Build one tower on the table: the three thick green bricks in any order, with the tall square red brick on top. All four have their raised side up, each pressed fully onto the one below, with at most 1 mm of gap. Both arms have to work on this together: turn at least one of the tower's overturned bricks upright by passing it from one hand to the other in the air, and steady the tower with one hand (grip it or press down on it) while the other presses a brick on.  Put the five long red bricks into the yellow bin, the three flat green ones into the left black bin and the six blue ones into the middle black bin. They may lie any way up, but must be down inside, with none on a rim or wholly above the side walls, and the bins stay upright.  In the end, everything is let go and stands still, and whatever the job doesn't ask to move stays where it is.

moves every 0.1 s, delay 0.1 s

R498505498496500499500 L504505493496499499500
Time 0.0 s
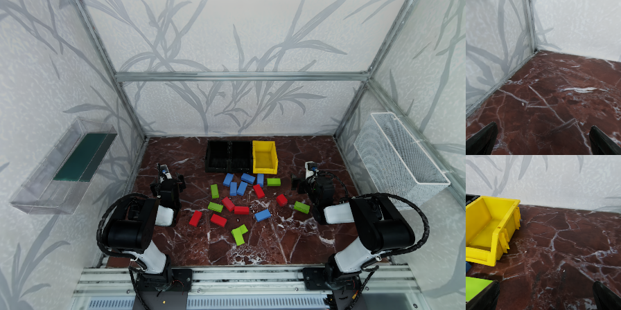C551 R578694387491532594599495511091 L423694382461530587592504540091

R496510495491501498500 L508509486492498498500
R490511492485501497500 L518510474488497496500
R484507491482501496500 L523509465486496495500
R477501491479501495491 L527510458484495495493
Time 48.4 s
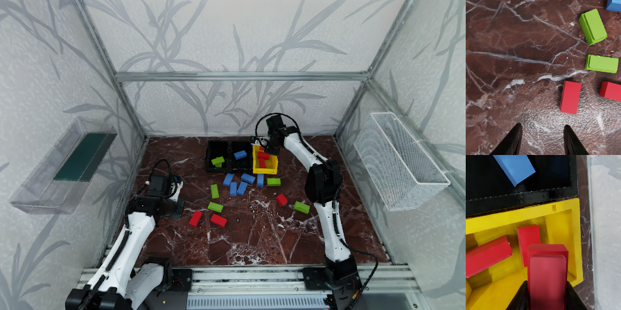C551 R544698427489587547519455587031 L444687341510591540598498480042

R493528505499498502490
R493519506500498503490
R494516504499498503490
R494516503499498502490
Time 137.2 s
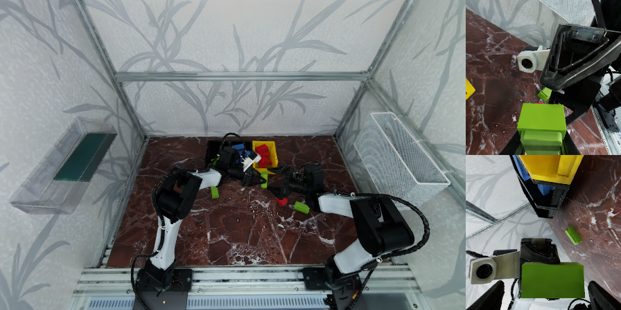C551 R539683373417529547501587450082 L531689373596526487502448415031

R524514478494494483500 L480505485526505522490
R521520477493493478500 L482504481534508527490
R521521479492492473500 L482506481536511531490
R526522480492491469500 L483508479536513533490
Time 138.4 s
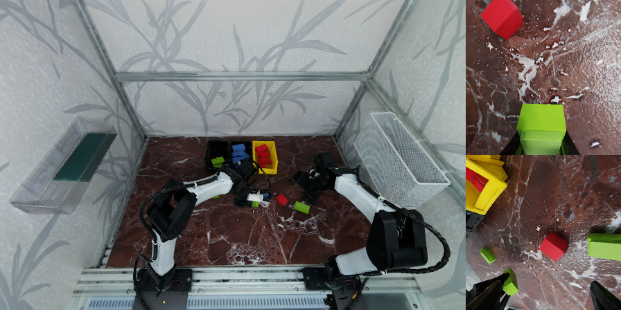C551 R568695361470593520579536450086 L517705353529596507466517408031

R537521478482486465500 L475507484515524539490
R534518482483487468500 L474512484511524541490
R524521486487490477500 L476514485507521538490
R516524491490494485500 L479511487505519534490
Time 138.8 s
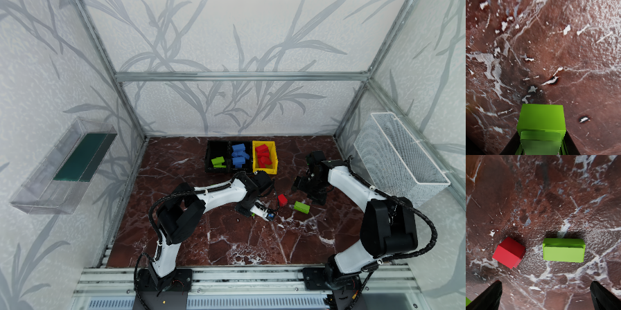C551 R575699358493599508590510457086 L515709348501599514442512420031

R509521492493497492500 L484509492503513524490
R505519491493498495500 L488509496502509516490
R502515491494499497500 L491510499501504510490
R501511494495499497500 L493512500500502506490
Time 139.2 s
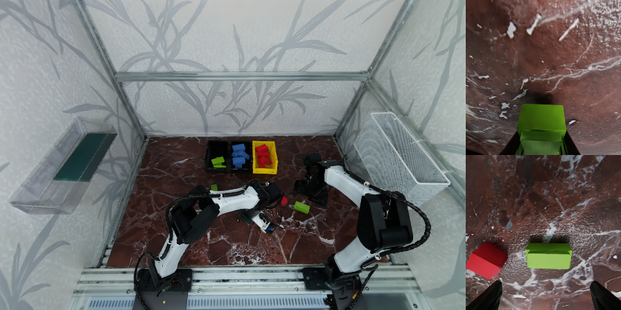C551 R577703357498600504591504459086 L513713345485597517432502427031

R501509494496500498500 L494511499500501505490
R501509494496500498500 L494509499500501504490
R501509494495500498500 L494506499500501504490
R500508494495500498500 L493503499499501503490
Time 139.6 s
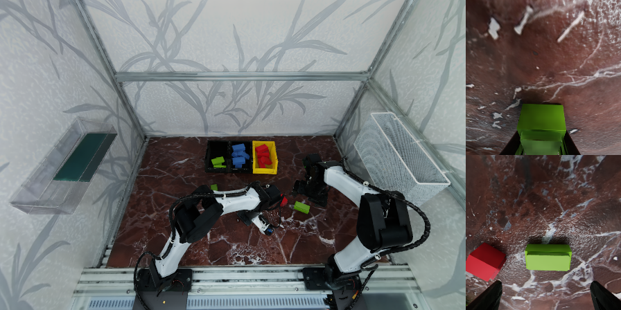C551 R577704356498600504591503459086 L513716345483597518432502427031

R500507494496500498500 L493503498499501503490
R500504496 L494503498499501503490
R501501497 L494503497499501503490
R501501498 L494503497499500503490
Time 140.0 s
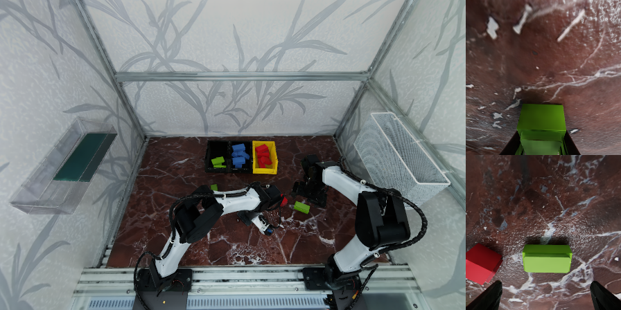C551 R577705356500600502591501460086 L513716345483597518431502428031

R500501498 L494503497499500503490
R500501498 L495503497499500503490
R500501498 L495502497
L496502498
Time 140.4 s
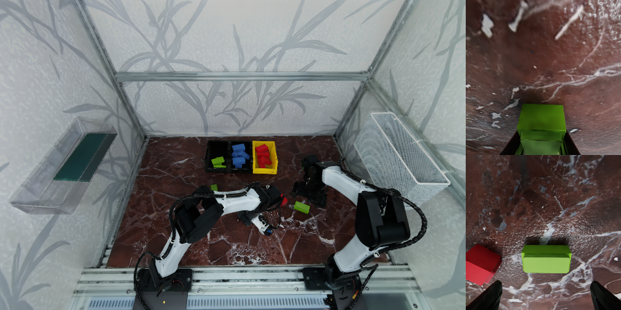C551 R577705356500600502591501459086 L513716345482597519431501428031

L496502497
L496502497
L496502497
L496502497
L496502498
L496502498
L497502498
L497502498
L497502498
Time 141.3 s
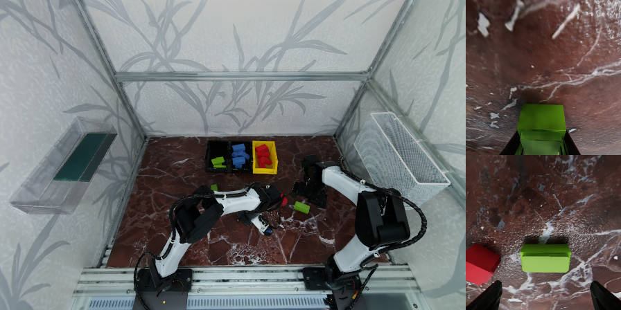C551 R577705355500600501591501459086 L512716345482597518431500428031

L498502499
L499502499
L499502499
L499502499
L499502499
L499501499
L499502499
L499502499
L499502500
L499501500
R499510502 L499500499500500500514
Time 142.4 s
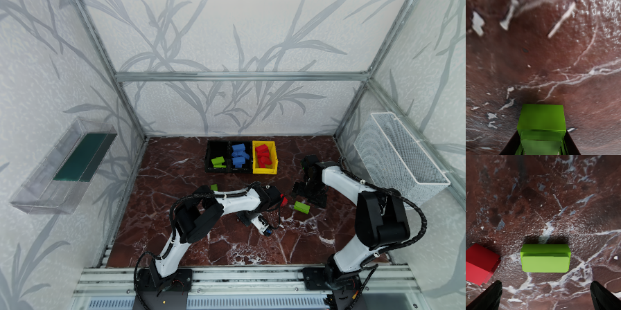C551 R577705355500600501591501459086 L512716345481597518431500428031

R498521504502500501500 L500499499500500500510
R498530504 L500498499500500500516
R498531506503500501500 L504493502501500498507
R498521509504500501500 L505484500501499498505
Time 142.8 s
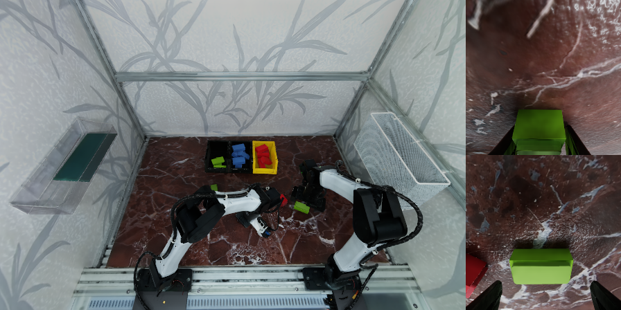C551 R578715353501600497591498459086 L510717343477596516430495428048

R498513509504500501500 L507475499501499498500
R498505509504500501500 L510459499502497495500
R498501508504500501500 L517445503503494491500
R498500507503500501500 L502450522504482484512
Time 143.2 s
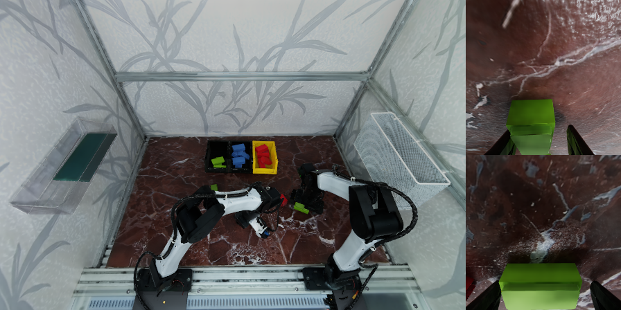C551 R578717353500600499591499459086 L508713342472595513432490427048

R498500506 L485457539505469479512
R498500505 L464465553504459477517
R498500505 L454469561504454477511
R499500505 L457472561504454478516
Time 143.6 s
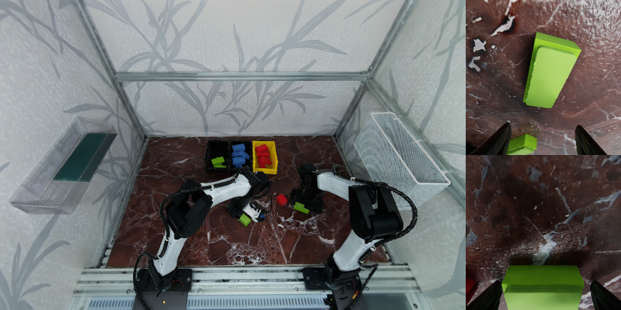C551 R577717354500600500591500459086 L495707354479598503462495408069

R499499503 L462473559505454479511
R499499502 L469473558506458481514
L474473558507462483508
L487486544507475486505
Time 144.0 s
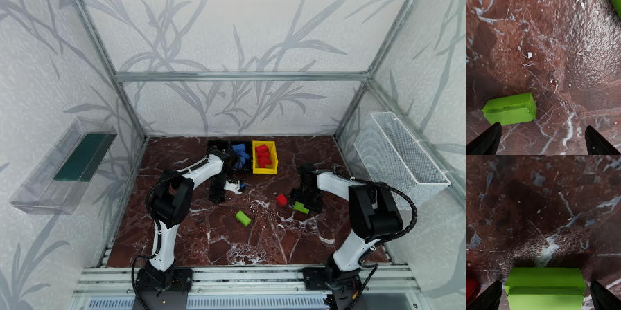C551 R577717355500600500591500459086 L477704370491599496507496400087

L497499529506486490500
L507500517506494492500
L512498514507498493500
L512493515508498493500
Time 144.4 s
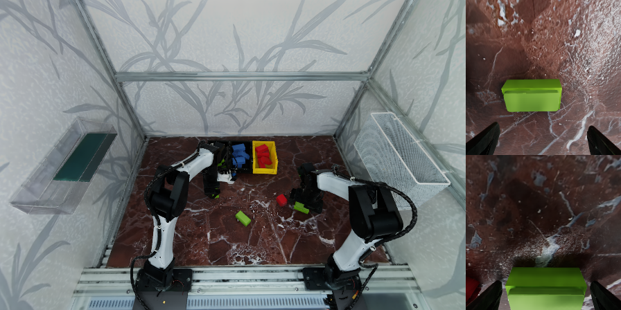C551 R577717355500600500591500459086 L473708373494599492519493402087

L511490516509499494500
L512489516509499494500
L511488516509499494500
L511489516509499494500
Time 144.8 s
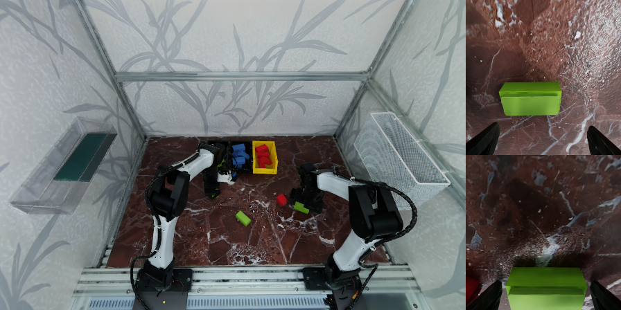C551 R577717355500600500591500459086 L474708373495600492519494402087

L510488516509499494500
L509488514508499495500
L507488511506499496500
L505489508505500497500
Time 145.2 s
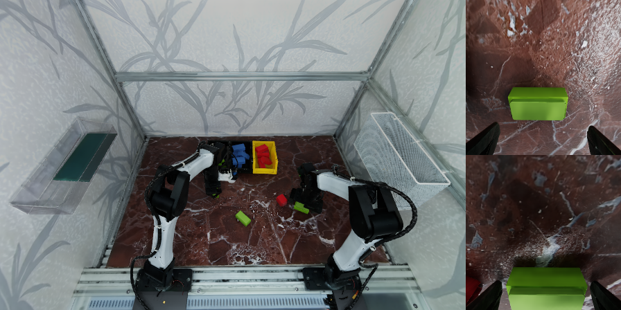C551 R577717355500600501591501459086 L475708375497600496520496402087

L504489506504500498500
L503489505504500498500
L502491503
L501495502
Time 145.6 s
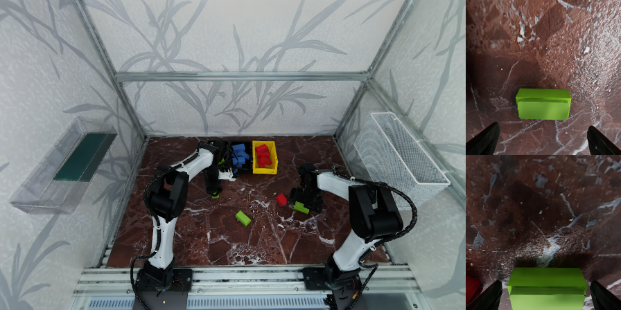C551 R577717355500600501591501459086 L476705376500600499520499402087

hold
hold
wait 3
R501500500500500500495
R501500500500500500495
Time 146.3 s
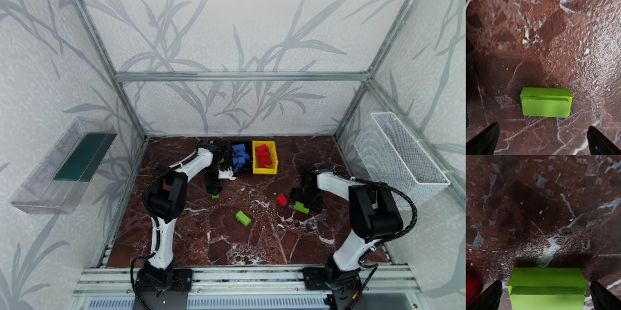C551 R577717355500600501591501459083 L476705377500600500520500402087

R501501500500500500467
R501501500500500500470
R501501499499500500483
R501501497499500499489
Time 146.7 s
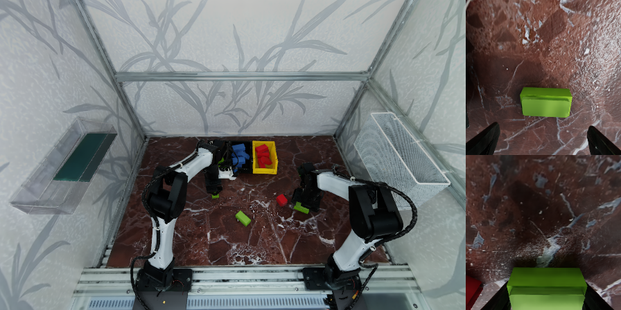C551 R577717355500600501591501459063 L476705377500600500520500402087

R501491495498501499460
R502481492497501499460
R491464492498505499460
R481449493500507500490
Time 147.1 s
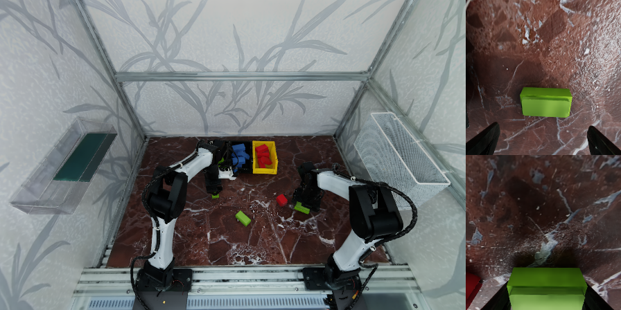C551 R577714354500600498591499458063 L476705377500600500520500402087

R455456490501511500490
R436471485501515500490
R425487477498517499490
R424494475497519499490
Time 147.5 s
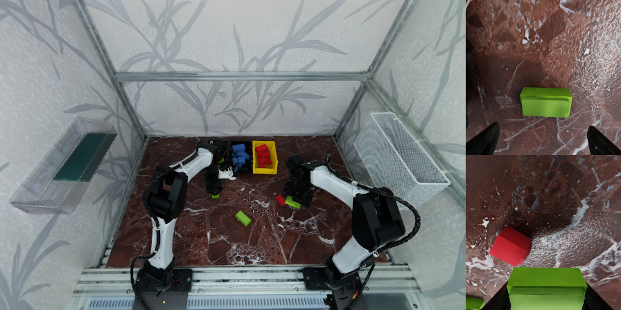C551 R554701351499600502588502453063 L476705377500600500520500402087

R426496480497521499490
R427496481497522498490
R426496482498521499490
R425496482498520499490
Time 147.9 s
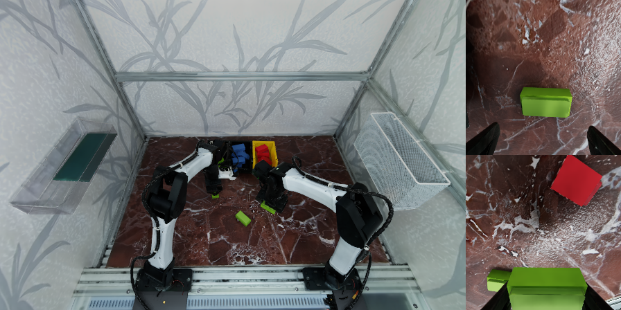C551 R526699346498600502581503442063 L476705377500600500520500402087

R436506485498517499490
R447516488499514499490
R474526492498510498490
R491529496499506497490
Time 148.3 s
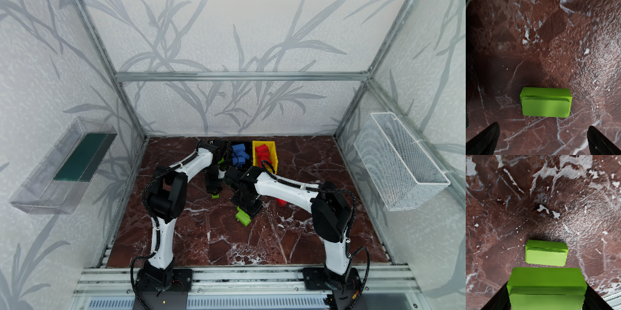C551 R510702343498600501576502434063 L476705377500600500520500402087

R500523499499504498490
R504519498
R505514499
R504511499
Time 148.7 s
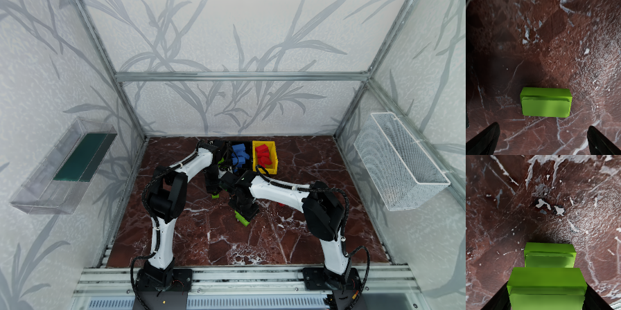C551 R509706342498600501574502433063 L476705377500600500520500402087

R503509499
R504508499
R504508499
R505508498
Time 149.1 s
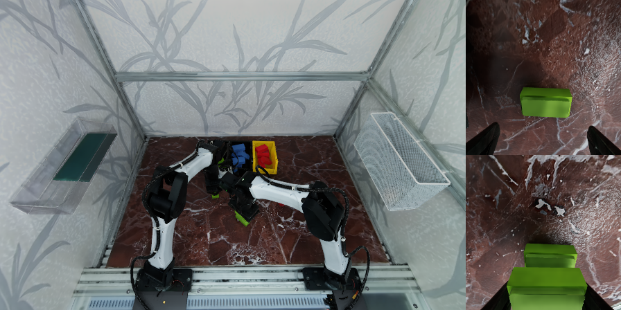C551 R509707342498600501574502432063 L476705377500600500520500402087

R504508498
R503506499
R501503500
hold
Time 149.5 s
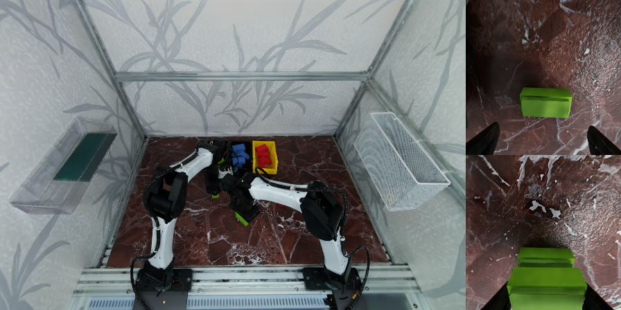C551 R510709342499600500573500432063 L476705377500600500520500402087

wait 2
R500501501501501499490
R499503500501503499490
R499503501
R499503501
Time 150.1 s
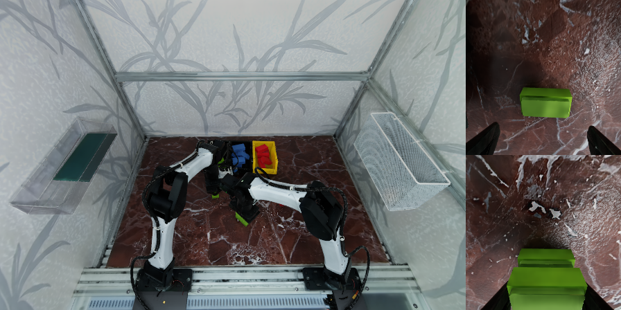C551 R510709342499600500572500430063 L476705377500600500520500402087

hold
hold
hold
hold
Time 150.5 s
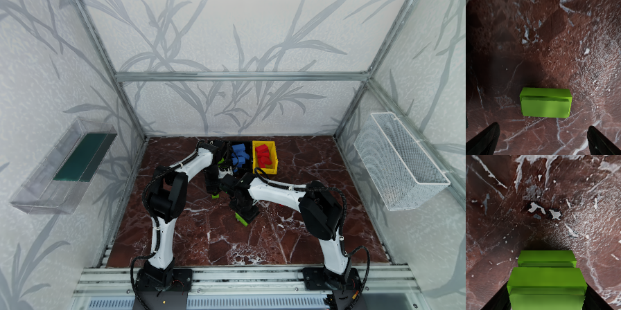C551 R510709342500600500571500430063 L476705377500600500520500402087

R499500499 L501511502
R498500498 L503521504501500500500
R498500498 L502531502
L500535499
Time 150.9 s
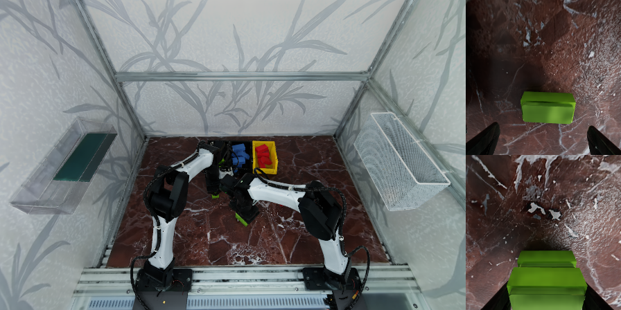C551 R509710342500600501571500430063 L477710377500600500520500402087

L499526498500500500500
L499517500
L500507502
L499503501
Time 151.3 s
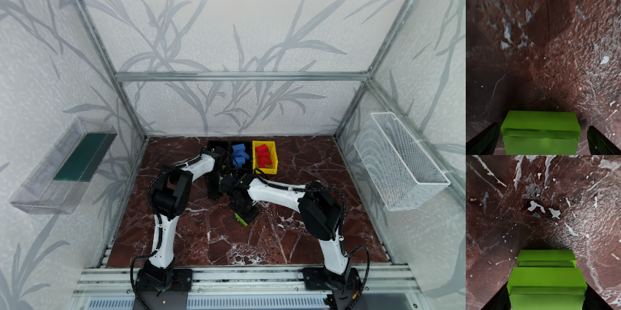C551 R509710342500600501571500430063 L476716376500600499520499402087

hold
L499502499
L499502498
L498501498
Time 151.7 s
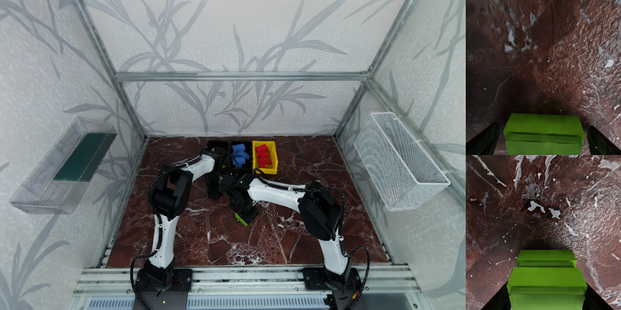C551 R509710342500600501571500430063 L477717377500600500520500402087

L498501498
hold
hold
hold
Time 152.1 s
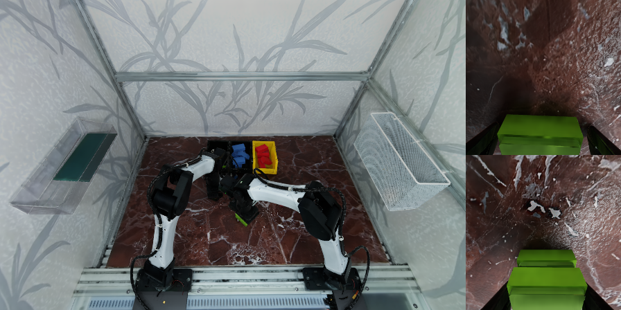C551 R509710342500600501571500430063 L476717376500600499520499402087

L500498501
L500498501
L500498500
R500501500499499500490 L500498500
R500503500
R501505500499499499490
R501505499
R501504500
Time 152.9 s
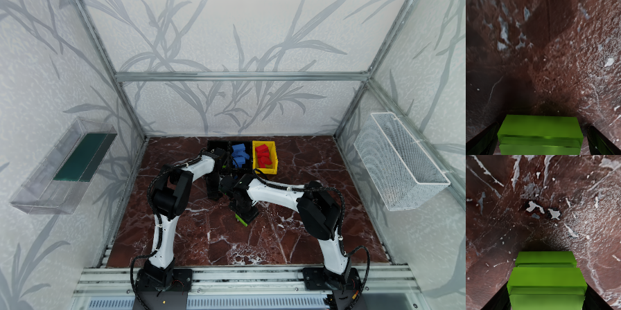C551 R510711342501600500571499430063 L476717376500600499520499402087

R500502500
hold
R501501499
L501498501
R501501499 L500498501
R501501499 L500498501
L500498501
hold
R501501499 L501498501
R501501499
R501501499
hold
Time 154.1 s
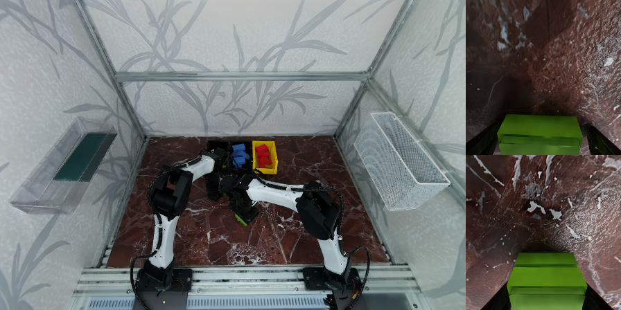C551 R509712342501600500572499430063 L476717376500600499520500402087

R504508497498500497490
R507515495497500496490
R510519494496500494490
R513524492495500493490
R516530490494500491490
R519536488493500489490
R518535488493500490490
R518533488493500490490
R509517493496500495490
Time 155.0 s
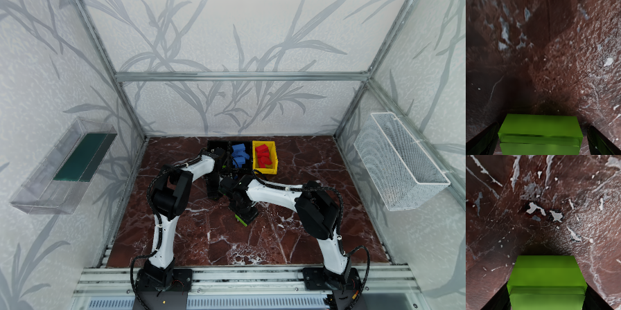C551 R509712342501600500572499430063 L476717376500600500520500402087

R501500499500500500490
hold
R501502499
R501502499
R501502499
R501502499
R501502499
R501502499
R501502499
R501502499
R501502499
R501502499
R501502499
R501502499
R501500499500500500514
R500498500500500500511
R501498500500500500518 L500500500499500500493
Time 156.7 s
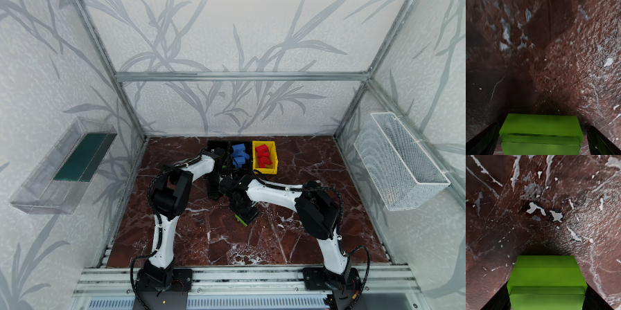C551 R509712342501600500572499430074 L476717376500600500520500402087

R501497499499500499508 L500500500499500500493
R503487499499500499505 L500501500499500500466
R504478498499499498500 L500503498499500500470
R502461502502496501500 L499504497498500501483
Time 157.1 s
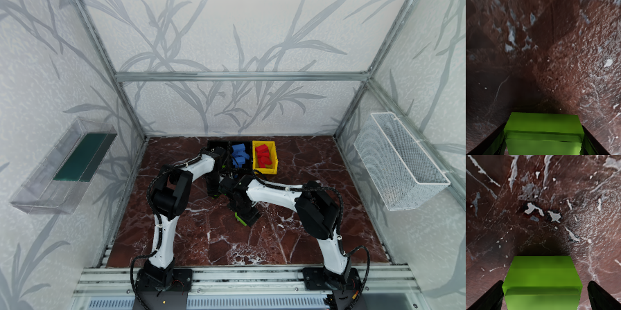C551 R510711341503600499572497431081 L477716377500600500520500402063

R500447507505492504500 L498504496498500501489
R513452513513480508494 L498496495498499501460
R528460518521469511494 L498487495498498501460
R544473519526462510491 L507474487498492501460
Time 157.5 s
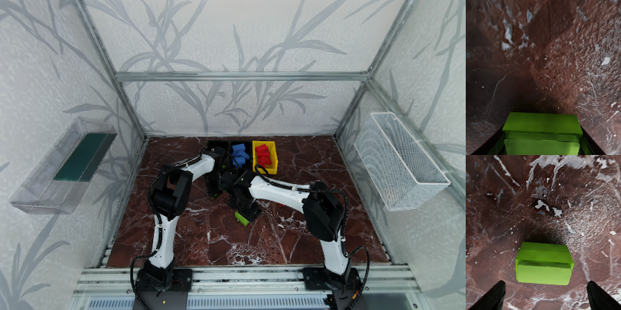C551 R516702341497600507585506447075 L476715375499600498521498402063

R547481525530459509494 L517463480500485500490
R542484530533456507491 L533461466501477500490
R537483531536455506494 L543465454501471500490
R536480532538455504491 L547472447499467500490
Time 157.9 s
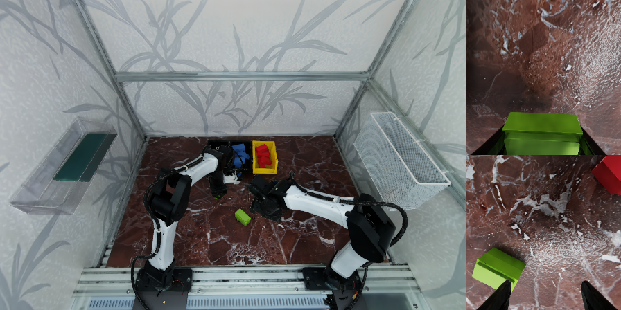C551 R534703343488597523597516481065 L486704368500600500533500406063

R536479531540455503494 L544478443498464501490
R536477531542456500491 L542482443497464501490
R535477530543457498494 L543481445498464501490
R530478528541462497492 L535495459499471500490
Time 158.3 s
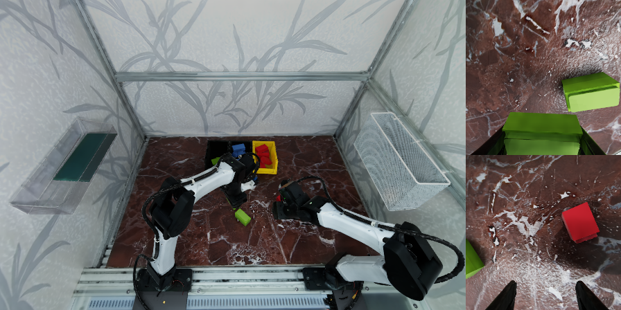C551 R555704347476585547596512527053 L505697347500600499559499419063

R527479527539466496494 L528506474501477498490
R513485523529476498500 L513517489501485499490
R501491519521485500500 L503523498500490499490
R491491515514490502500 L500520501500494500490
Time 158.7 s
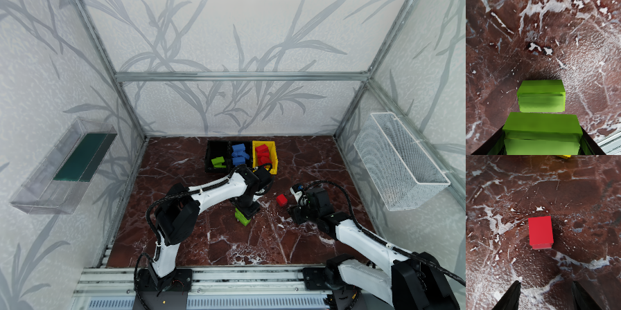C551 R563706350471577557590501544049 L509699341500600499569499427063

R491492512510494504500 L500517501500497500490
R493488512509496504500 L500513502
R493486511508497505500 L499512501
R494485510508498505500 L499510501
